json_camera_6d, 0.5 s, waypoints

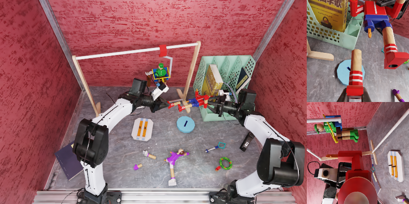R 269 -1 827, -86 -24 44, 14 73 67, 26. L 69 10 837, 89 15 43, 27 60 -76, 16. Camera 890, 2 -63 -77
{"right": {"position": [0.269, -0.001, 0.827], "rotation": [0.481, -0.646, 0.593, 0.145, 0.726, 0.673], "gripper": 0.026}, "left": {"position": [0.069, 0.010, 0.837], "rotation": [0.369, -0.787, -0.495, 0.266, 0.599, -0.755], "gripper": 0.016}}

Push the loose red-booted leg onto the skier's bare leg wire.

{"right": {"position": [0.270, -0.001, 0.829], "rotation": [0.487, -0.643, 0.591, 0.148, 0.727, 0.670], "gripper": 0.000}, "left": {"position": [0.082, 0.010, 0.818], "rotation": [0.335, -0.775, -0.536, 0.275, 0.625, -0.731], "gripper": 0.000}}
